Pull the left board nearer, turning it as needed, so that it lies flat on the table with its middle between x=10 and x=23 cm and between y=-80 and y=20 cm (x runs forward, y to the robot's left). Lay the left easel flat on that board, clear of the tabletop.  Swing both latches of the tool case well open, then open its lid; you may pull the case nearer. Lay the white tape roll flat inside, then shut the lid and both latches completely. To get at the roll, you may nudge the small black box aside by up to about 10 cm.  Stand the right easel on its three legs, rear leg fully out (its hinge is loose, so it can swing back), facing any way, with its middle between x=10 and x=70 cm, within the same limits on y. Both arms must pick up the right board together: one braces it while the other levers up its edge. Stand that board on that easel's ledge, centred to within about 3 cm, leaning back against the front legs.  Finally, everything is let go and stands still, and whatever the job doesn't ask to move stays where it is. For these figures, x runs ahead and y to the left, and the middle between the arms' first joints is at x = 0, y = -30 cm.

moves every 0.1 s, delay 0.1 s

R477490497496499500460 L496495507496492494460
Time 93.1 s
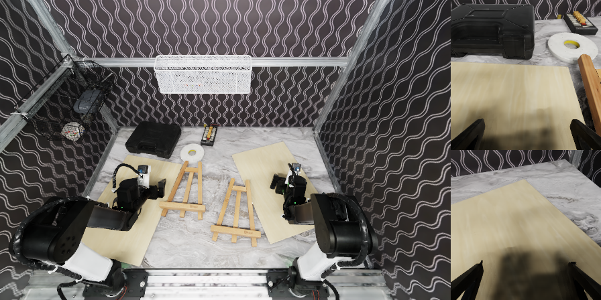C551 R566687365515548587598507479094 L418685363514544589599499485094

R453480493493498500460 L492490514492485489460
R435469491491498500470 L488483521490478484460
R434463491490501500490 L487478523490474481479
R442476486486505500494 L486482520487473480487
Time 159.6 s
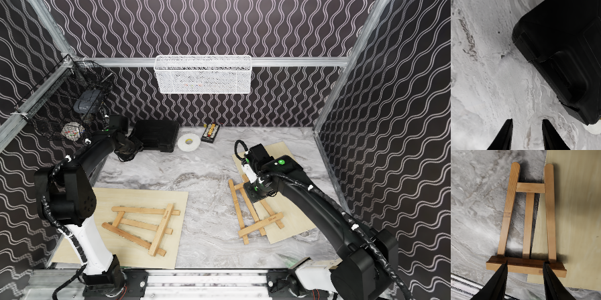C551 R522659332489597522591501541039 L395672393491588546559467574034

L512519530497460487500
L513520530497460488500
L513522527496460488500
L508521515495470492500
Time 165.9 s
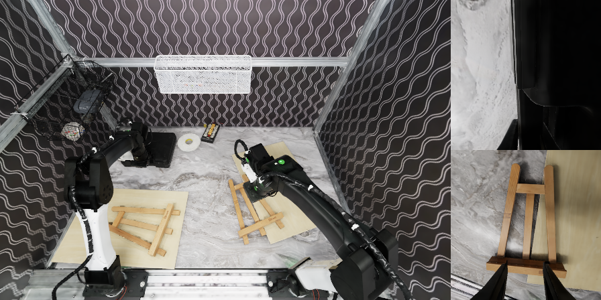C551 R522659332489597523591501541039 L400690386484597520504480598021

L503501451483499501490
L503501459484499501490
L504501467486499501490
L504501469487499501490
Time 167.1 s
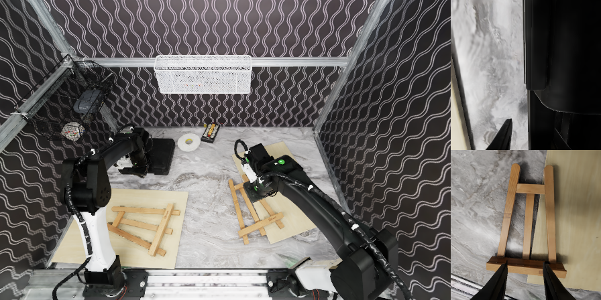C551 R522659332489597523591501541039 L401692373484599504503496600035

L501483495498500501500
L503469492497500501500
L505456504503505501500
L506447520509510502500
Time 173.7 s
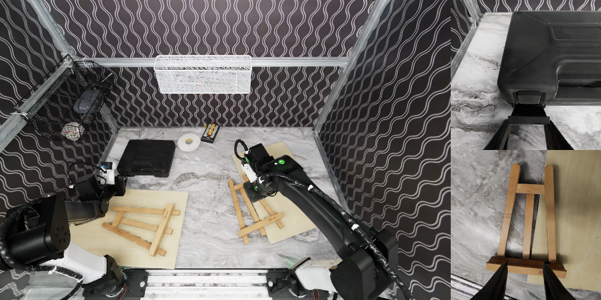C551 R522659332489597523591501541039 L381686365502550587600499499039

L501503495
L500503494
L500504494500500501514
L500504494500500501514
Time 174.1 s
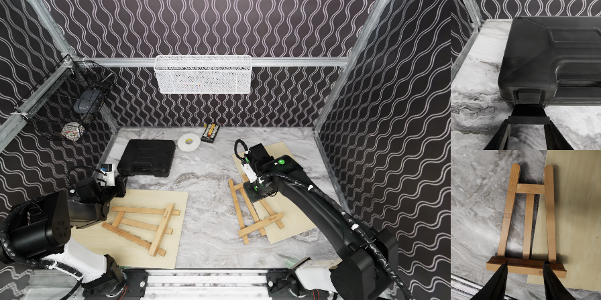C551 R522659332489597523591501541039 L381686365502547588600499499040

L500503495499500501511
L499500498
L498498500
L498498500
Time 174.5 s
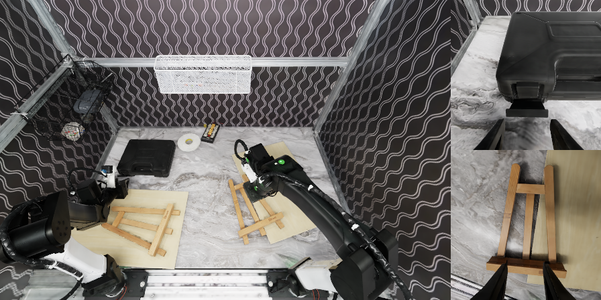C551 R522659332489597523591501541039 L381687363502548588600499499051

L499489500498500501500
L500479500494500500500
L500470502492500500500
L500464504491501501500
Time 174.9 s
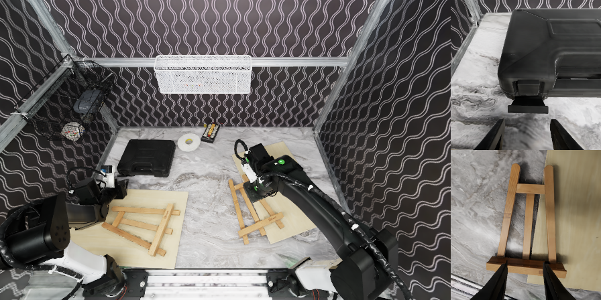C551 R522659332489597523591501541039 L381684363501550587600500499051

L502481500491501500500
L504500494491500498500
L505512501486500497464
L505510512483500498464
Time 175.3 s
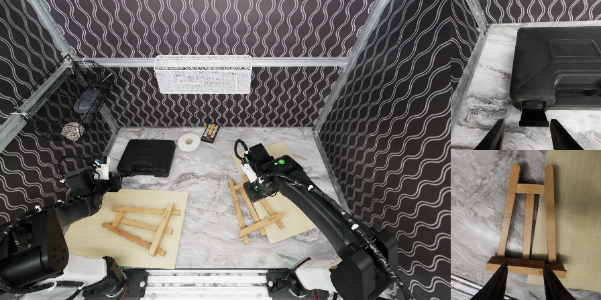C551 R522659332489597523591501541039 L379677364500554584600501500043

L504504514487501499481
L503504507491500500500
L503515496493500499500
L503520496494500499500
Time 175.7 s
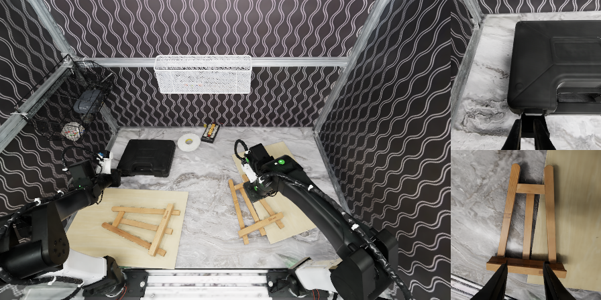C551 R522659332489597523591501541039 L379677368500561579600501499016

L504522497496501499500
L504524496
L504521494
L503518493
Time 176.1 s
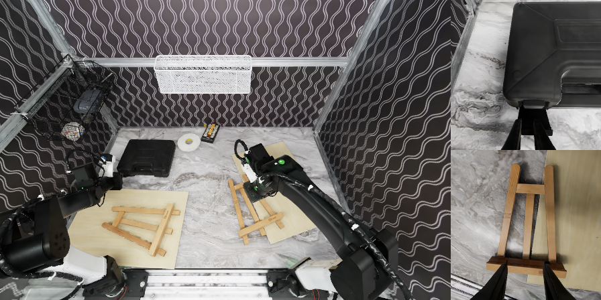C551 R522659332489597523591501541039 L379682367500564577600500499016

L504521490
L505524487497501498500
L504520489497501498500
L504515492497501498500
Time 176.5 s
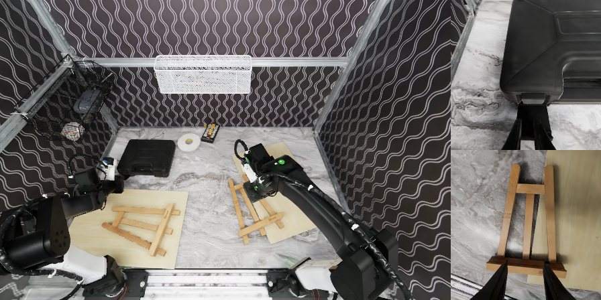C551 R522659332489597523591501541039 L380686365500562578600502499016

L504510495497501498500
L504509496497501498500
L504509496497501498500
L504509496497501498500
L504508496497501498500
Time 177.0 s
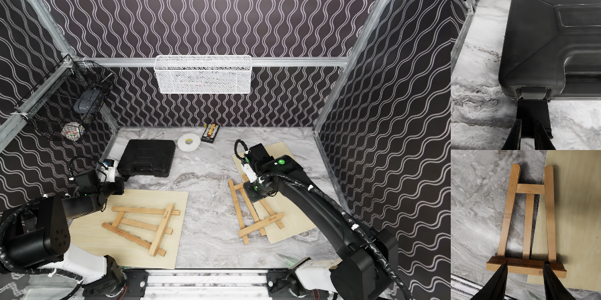C551 R522659332489597523591501541039 L380687364500563578600502499016

L504507496498501498500
L504505497
L503504497
L502502498
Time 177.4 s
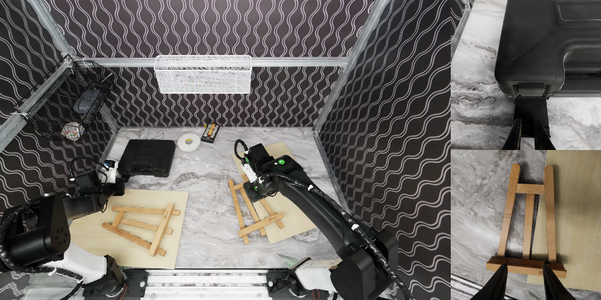C551 R522659332489597523591501541039 L380688364501564577600501499016

L501501499
hold
hold
L501487501
L501474502
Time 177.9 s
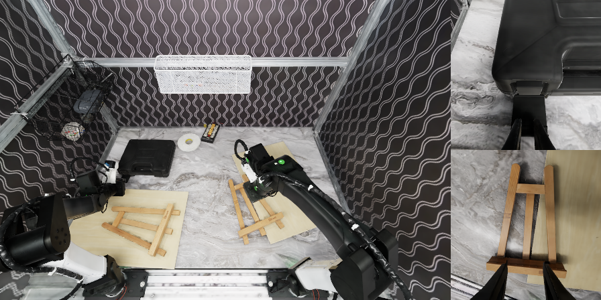C551 R522659332489597523591501541039 L381689363502564577600500498016

L518470502494499500539
L535467504491499501539
L550471505488499502522
L553480501485497502500
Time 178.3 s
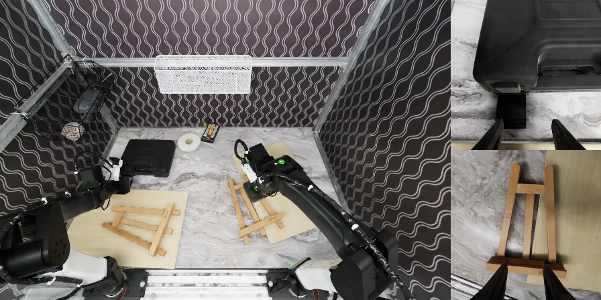C551 R522659332489597523591501541039 L389685363505571570600498495054

L548487497482494503500
L546488496482492503500
L546488496482491503500
L547492495481491503500
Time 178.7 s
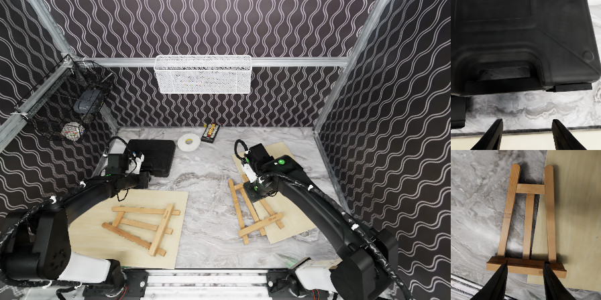C551 R522659332489597523591501541039 L410681362507583555600497491055

L527495495486491503500
L508495497493491503500
L493494499498492503500
L492491504502493503500
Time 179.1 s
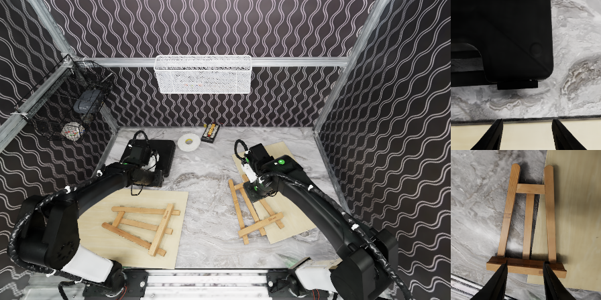C551 R522659332489597523591501541039 L422682359506591541600497493055

L494489508504495503500
L495488510505496503500
L497488510505497502500
L499490509504499501500
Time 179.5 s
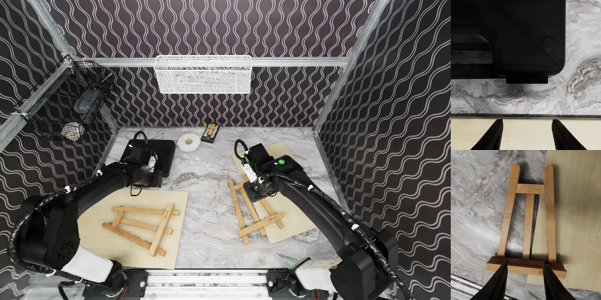C551 R522659332489597523591501541039 L420682359502591541600499497055

L500493506503500500500
L501496503
L501497502
L501498502
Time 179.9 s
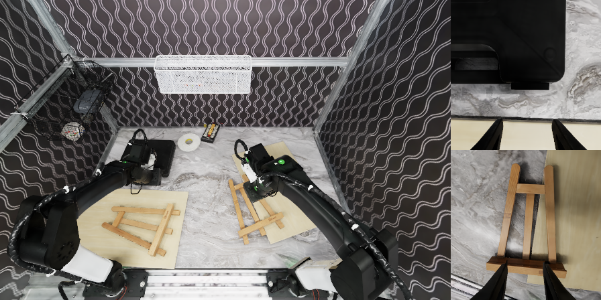C551 R522659332489597523591501541039 L420680360501591542600500498055

L501498502
L501498501
L501498501
hold
hold
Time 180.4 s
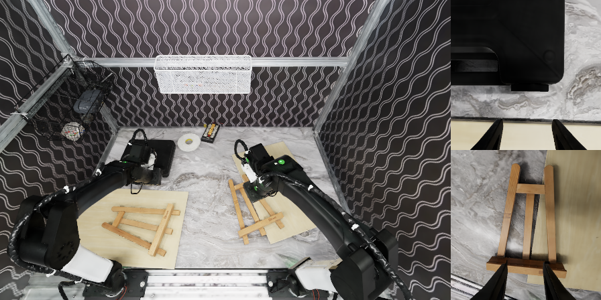C551 R522659332489597523591501541039 L420680361501590543600500498055

hold
L501505507499500500500
L502510514497500500500
L502513519497500500500
L502518518495500500500
L500517513495500500500
L499513513496500500500
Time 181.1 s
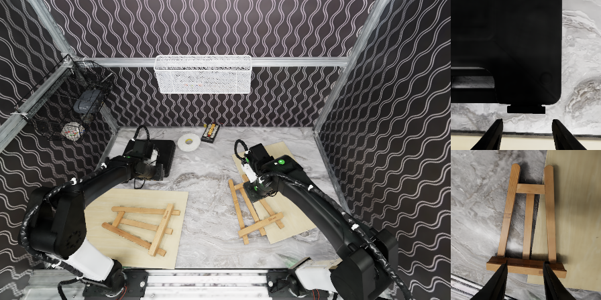C551 R522659332489597523591501541039 L421681367501590543600500498055

L499510508497500500500
L499510504497500500500
L498509501
L498509501
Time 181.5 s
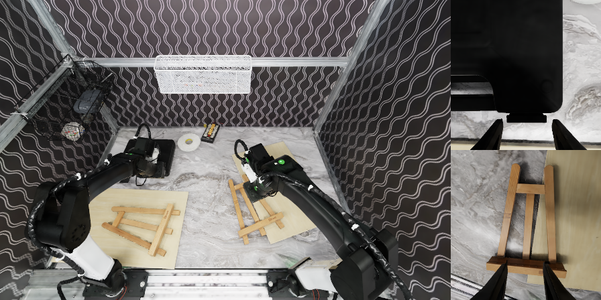C551 R522659332489597523591501541039 L421682369501591542600500498055

L498509501
L498509501
L498508502498500500472
L499505502498501500472
L500502502499501500485
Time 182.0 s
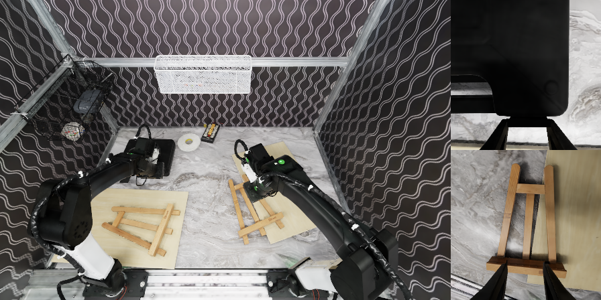C551 R522659332489597523591501541039 L421684369501591541600499499041

L500502501500501501490
L500502497506500501490
L500503494512500500490
L500503491518500500490
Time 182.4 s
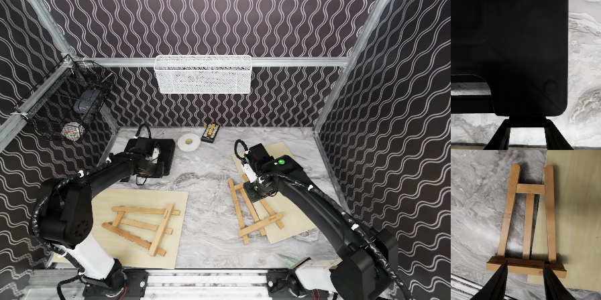C551 R522659332489597523591501541039 L421684370501590543600499498039

L500503490520500500490
L500504490520500500490
L500504491520500500490
L500504491520499500490
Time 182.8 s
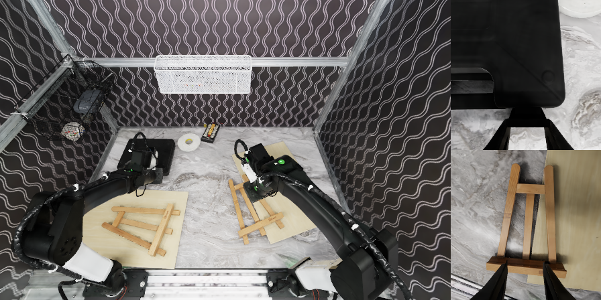C551 R522659332489597523591501541039 L420684368502579561600499498039

L501504491520499500490
L500504492520499500490
L499504492521499500490
L499504492521499500490
